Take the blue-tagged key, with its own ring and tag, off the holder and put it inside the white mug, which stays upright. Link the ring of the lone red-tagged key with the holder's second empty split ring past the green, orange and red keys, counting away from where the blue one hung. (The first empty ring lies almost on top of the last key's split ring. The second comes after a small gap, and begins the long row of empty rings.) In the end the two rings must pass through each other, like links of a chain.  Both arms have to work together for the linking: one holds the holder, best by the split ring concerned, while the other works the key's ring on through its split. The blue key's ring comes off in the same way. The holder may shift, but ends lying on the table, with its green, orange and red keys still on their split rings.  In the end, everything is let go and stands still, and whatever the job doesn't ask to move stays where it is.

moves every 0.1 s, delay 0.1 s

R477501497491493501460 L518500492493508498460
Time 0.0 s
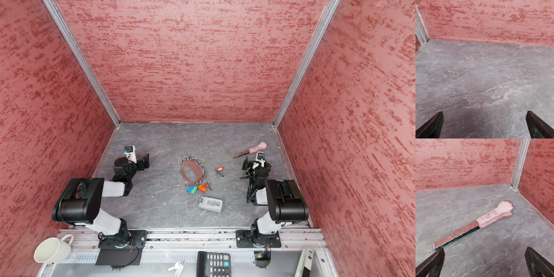C551 R570699371517524596599500483093 L407701374499534594600493503092

R453502494483487502460 L535500485487517496460
R434500492477481503464 L549497479482524494460
R430503491473481504484 L558494478481528493460
R433517486465482503491 L560500475478529493466
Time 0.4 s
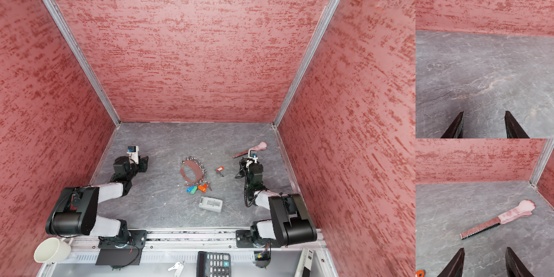C551 R555696370501533594600500498043 L415700371513543589599488491035

R434526480461483501500 L560507470475530494485
R435526478461483501500 L560508467474531494500
R436525477462484500500 L559504466476531493500
R437533476463485499500 L559501466477532493500
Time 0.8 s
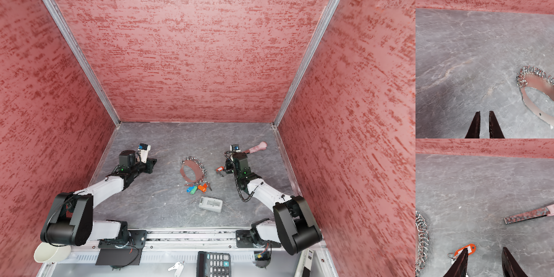C551 R531697368482560578598504520038 L433700365541558571591476467009

R438537475466486499500 L558504465476532493500
R438543476468488499500 L559508463476532492500
R439545478470489499500 L560510461476532492500
R459529484480493500500 L562516459477531491500
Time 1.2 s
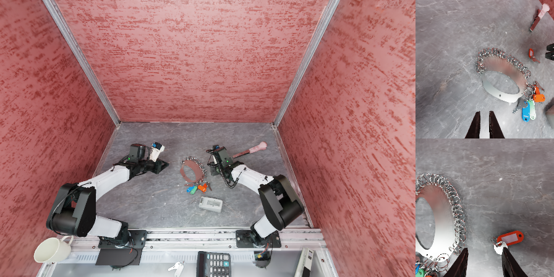C551 R510709362473582550594511534038 L451700358563566542576460449009

R480513489489497501500 L564519460478531490500
R497500493495500501500 L565524459479530489500
R500496498 L566526461480529488500
R500495499 L546514472487521490500
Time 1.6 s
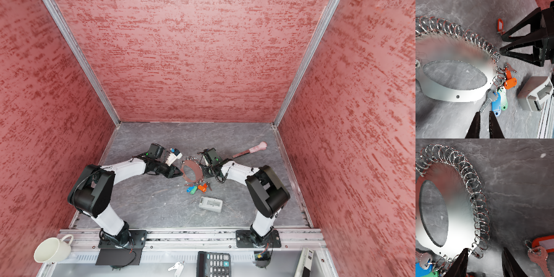C551 R502716358471588537592515537038 L474710347576565501552439440009

R500495500 L525502483493512492500
R499494501 L509491493498506494500
R499494502 L504489498500504495500
R500495502 L504490499500503496500
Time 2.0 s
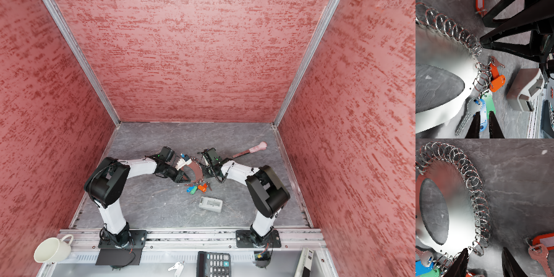C551 R502715358471589536592515536038 L480713343578562490545434440009

R500497501 L503492498500503497500
R500498501 L501494498499502498500
R500497501 L500497498
R500498501 L500498498
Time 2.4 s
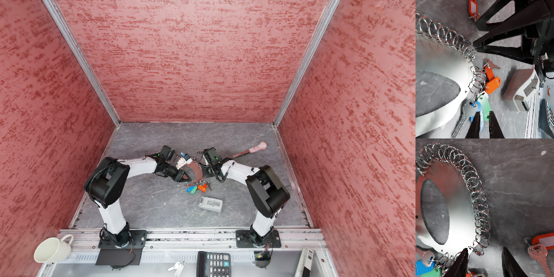C551 R502715358471589536592515536038 L481711342580559488541433438009

R500498501
hold
hold
hold
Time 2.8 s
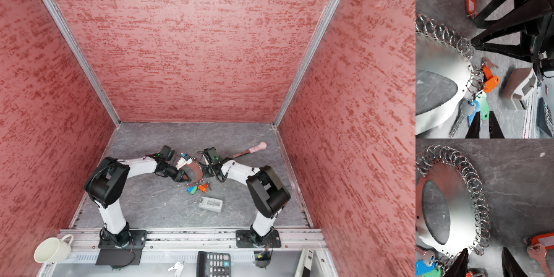C551 R502715358471588536592516536038 L481711342580559488541432439009

hold
R496506505 L502506501
R493512509500498500500 L505512500
R493512509 L505512500
R492517510 L506518499
R493519508 L506523496
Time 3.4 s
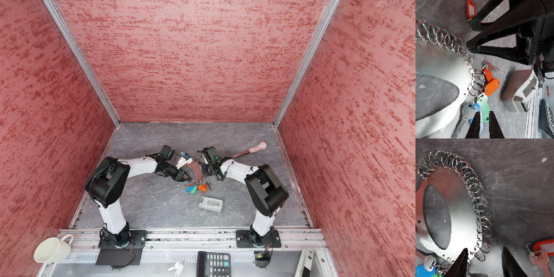C551 R501715360470588537592516536038 L482711343580558489540433438009

R493517508 L505523495
R494516507 L505523493497500502500
R494514506 L504521493
R495513504 L503518493
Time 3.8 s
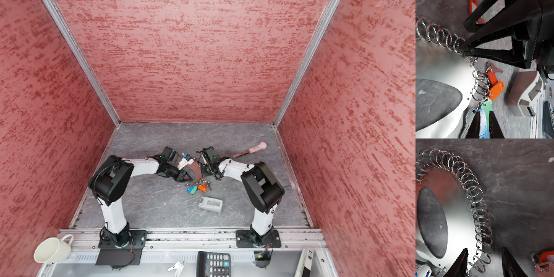C551 R500718361470588536592516536038 L483714344581558489540433438009

R496514503 L503518493
R496515503 L503518493498500502500
R497516502 L503520492498500502500
R497517501 L502520492497500503500
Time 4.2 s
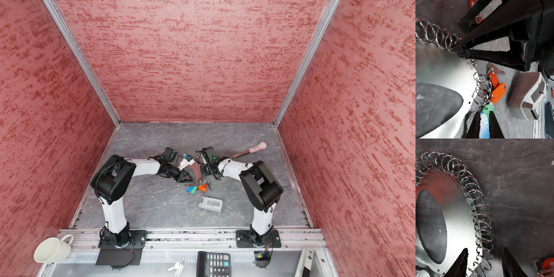C551 R499719362470588537592516536038 L484716344581558489539433437009

R498516501 L501518492497499503500
R498516500 L501515493497499503500
R499516499 L500514494498499503500
R499515498 L500514493498499503500
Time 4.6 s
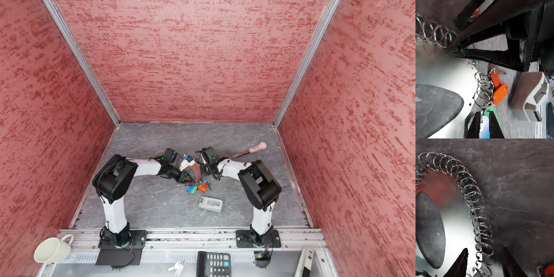C551 R499720363469588537592517536038 L485717344581557489539433437009

R500514498499498498500 L499514493498499503500
R500515497498498498500 L499513494498499503500
R500515497498498498500 L499509498
R500515497498498498500 L499504500
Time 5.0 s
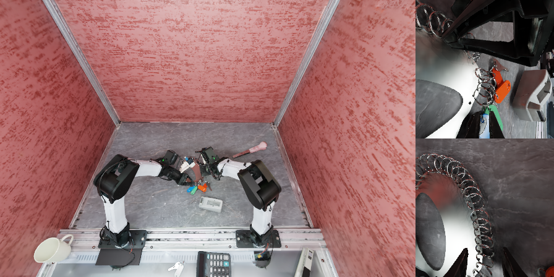C551 R498720363469587538592517537038 L485720342580558488540432439009

R500513497498498498500
R500507497
R501504497
R501504497
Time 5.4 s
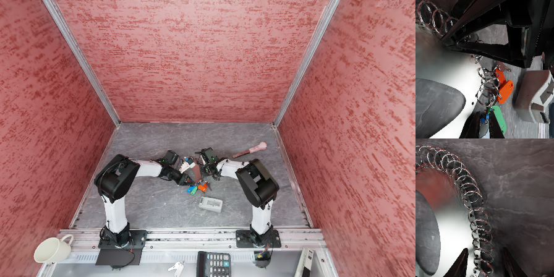C551 R498723363470588537591516538038 L485721342580559489541432439009

R501504497
R501504497
R501504497
R502504498
R502504498
R502504498
R502504497
R502504497
R502504497
R502502497499500499462 L500499500500501500491
R502501497499500499462 L500499500500501500491
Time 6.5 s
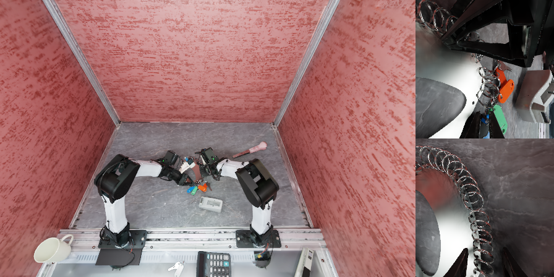C551 R498723364470588537591515538023 L484721342580559488541432439002

R502501497499500499478
R502500497499500500478
R502500497499500500478 L501498501494496504500
R502500497 L502497501488492507500
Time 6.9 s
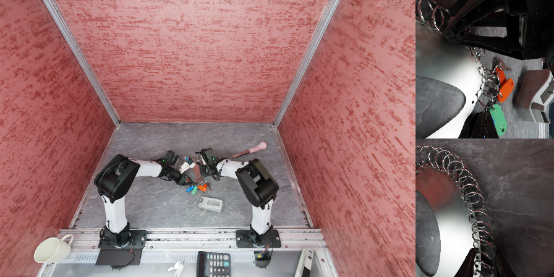C551 R498723363469588537591516538023 L484721342579560488542432440001

R502500497 L503496501483488511500
R502500497 L503496502481486513500
R502500497 L503495503480484514500
R502500497 L502495503479483514500
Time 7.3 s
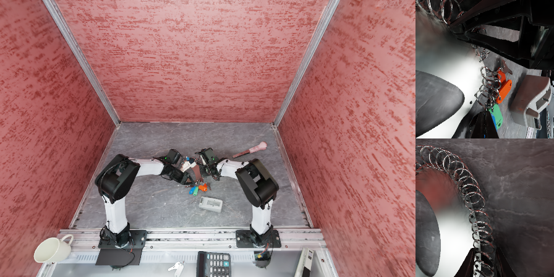C551 R498723363469588537591516538023 L486720341574566485555429456001

R502500497 L502495503479483514500
R502500497 L503495504478483513500
R502500497 L503495503480484512500
R502501497 L503495502482485510500
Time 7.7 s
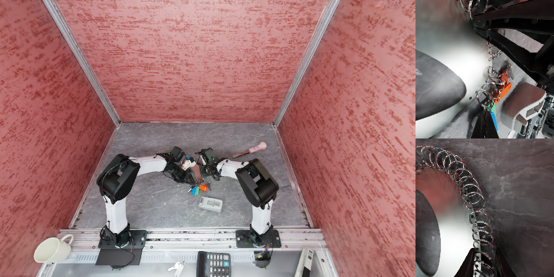C551 R498723363469588537591516538023 L486719341567572482568431476001

R503500498 L499494497488489507500
R503500497 L498493492492493503500
R502500497 L497492487495496501500
R502500497 L495491482496497501500
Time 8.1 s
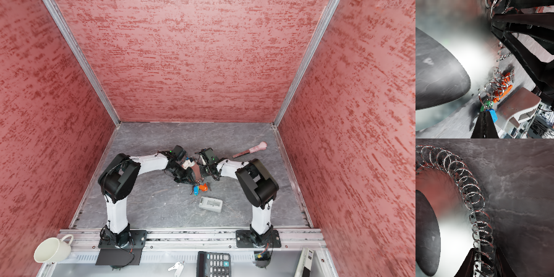C551 R498723363468587537591517539023 L485718341564574481574434490001

R503501498 L493489478497498500500
R506501500500502497479 L494487476497499499500
R508501502501503495480 L495486474496500498500
R511501506502504494480 L496485473495500498500
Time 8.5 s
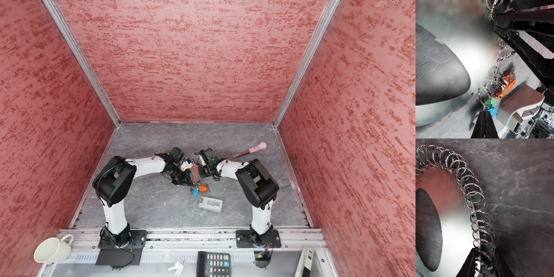C551 R495723360463587532588522541021 L483718338562576484576436490001

R514501508503505494490 L496482472494500497500
R516501510504506493490 L497479470493500497500
R518501512504506492490 L498474471493501497500
R521501515505507491490 L499468471492501496500
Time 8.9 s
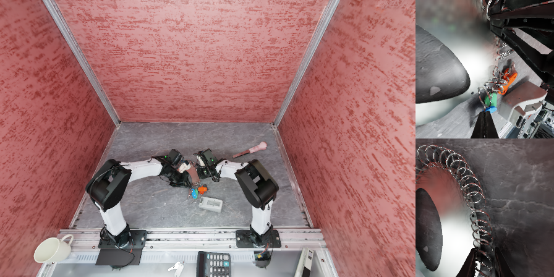C551 R493723359461587530587524543021 L481716334562577485577437490001

R519501514505507492490 L500465478494501496500
R515501510504505493490 L499469486495499497500
R514501508503505493490 L499480491496499498500
R514501508503505494490 L502485495497499498500
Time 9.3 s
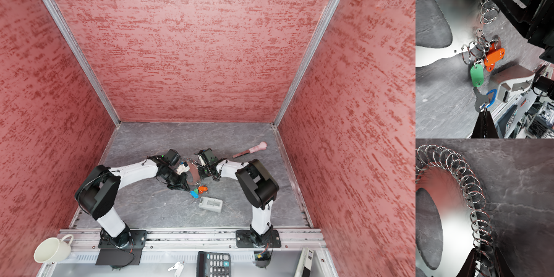C551 R495723360463587532588522541020 L479708327562576480576436491001

R514502508503505494490 L504488499498499497500
R514502508503505494490 L505488501499499497500
R514502508503505494490 L506488502500499496500
R513502507503504494490 L506488503500499496500
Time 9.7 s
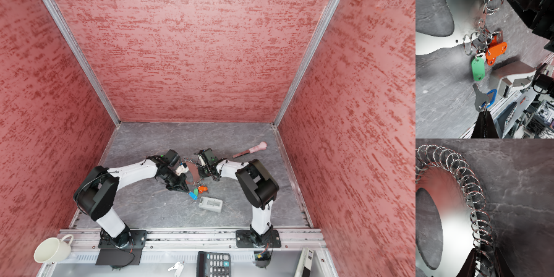C551 R495723361463587533588522541020 L479708326561576479577436492001

R513502507503504494490 L506489503500499496500
R513502507502504494490 L504492502
R513502507502504494490 L502496501
R513502507502504494490
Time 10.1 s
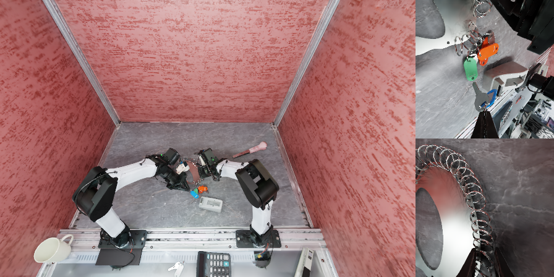C551 R495723361463587533589522541020 L480705327564574479575434493001

R512502506502504494490
R512502506502504494490
R512502506502504494490
R512502506502504494490
R512502505502504494490
R511502505502504494490
R511502505502504494490
R511502505502504494490
R511502505502504494490
